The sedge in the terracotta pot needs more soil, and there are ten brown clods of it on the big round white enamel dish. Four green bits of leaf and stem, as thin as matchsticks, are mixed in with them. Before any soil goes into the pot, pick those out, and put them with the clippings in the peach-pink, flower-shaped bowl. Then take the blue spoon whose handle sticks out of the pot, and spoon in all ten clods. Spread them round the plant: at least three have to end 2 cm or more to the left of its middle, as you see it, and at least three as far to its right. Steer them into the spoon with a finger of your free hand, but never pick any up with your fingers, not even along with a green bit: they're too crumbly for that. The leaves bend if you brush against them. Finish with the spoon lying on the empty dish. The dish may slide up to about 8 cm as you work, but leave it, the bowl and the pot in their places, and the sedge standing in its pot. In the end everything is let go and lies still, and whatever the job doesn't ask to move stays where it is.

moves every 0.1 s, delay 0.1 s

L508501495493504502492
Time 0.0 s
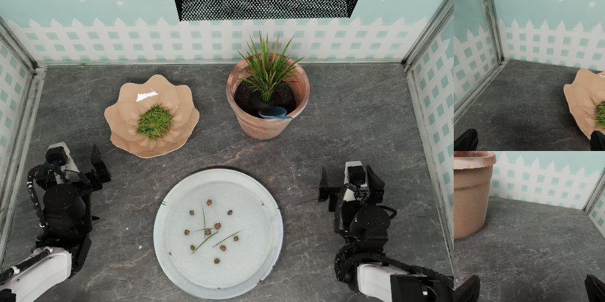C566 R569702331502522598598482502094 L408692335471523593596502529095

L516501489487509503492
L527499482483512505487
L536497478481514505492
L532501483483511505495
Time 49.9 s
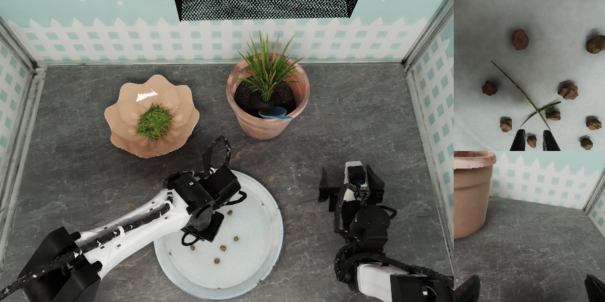C566 R569702331502522598598482502094 L482718298498600497594501466014

L503501507501470499500
L502502506501470499505
L502502506500470499505
L501502505500470499505
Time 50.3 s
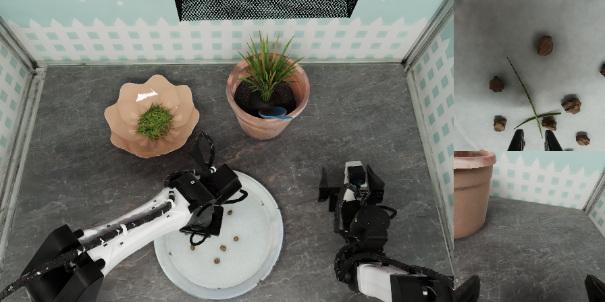C566 R569702331502522598598482502094 L482719299499600498600501496018

L501501505500470499500
L500504503500478499500
L501507502500486499500
L500510502500492499500
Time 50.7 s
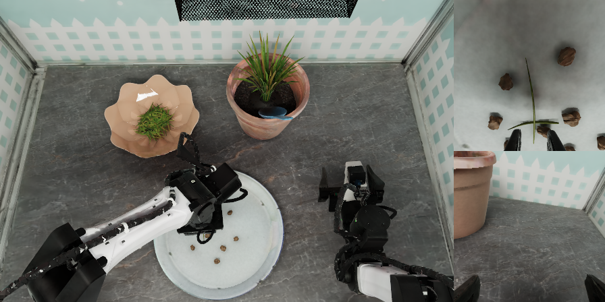C566 R569702331502522598598482502094 L483719300500600498599500515020

L498512500499495500500
L497514499499497500500
L496514498
L495513498
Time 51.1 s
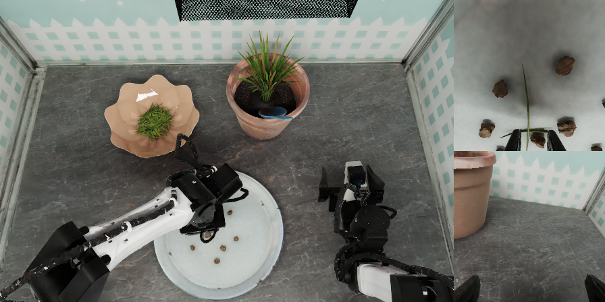C566 R569702331502522598598482502094 L483722300501600499598499518020

L496513498
L495511498
L495508497
L495506497
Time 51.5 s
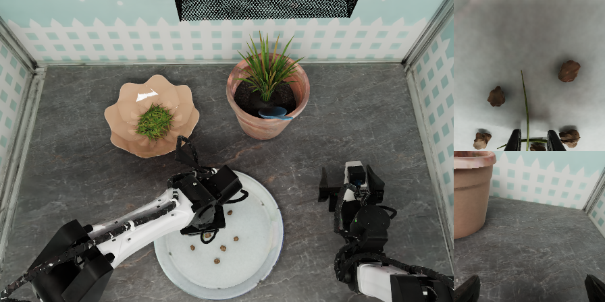C566 R569702331502522598598482502094 L483724300501600500598499518020

L495505497
L495505497
L495505497
L495504497
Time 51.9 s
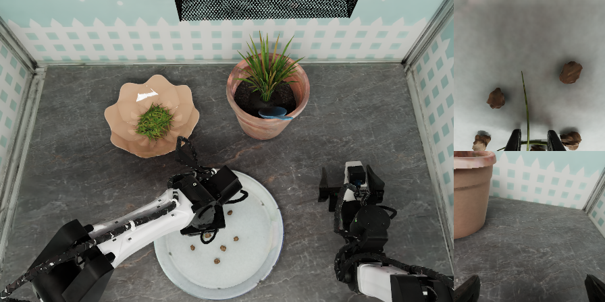C566 R569702331502522598598482502094 L483725300501600499598499519020

L497503498
L499502498
hold
hold
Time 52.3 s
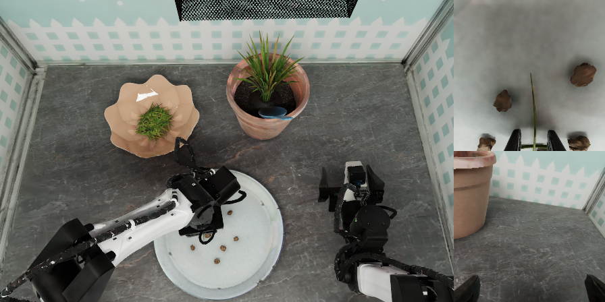C566 R569702331502522598598482502094 L482725300500600498598500519020

hold
L500503499
L500507499
L500506500
L501504501
L500504500500500501480
L500504500500500501480
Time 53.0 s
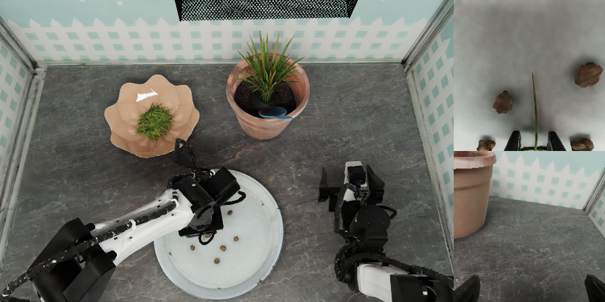C566 R569702331502522598598482502094 L482726300500600498598500519008

L500504500500500501492
L500504500
L501504500
L501504500
L501498500
L501493500
L501483501
L501473501
